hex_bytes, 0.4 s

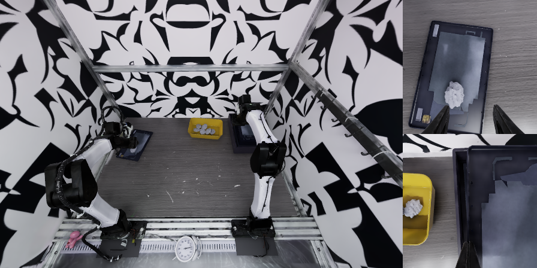R 238 635 592, 5 88 47, 100 -4 -4, 2. L -421 700 482, 3 84 55, 100 0 -5, 54. Camera 801, 0 78 62, 100 -1 0

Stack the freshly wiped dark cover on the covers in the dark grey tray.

84487582A8137FD7DCFFF8008008008008008006AD
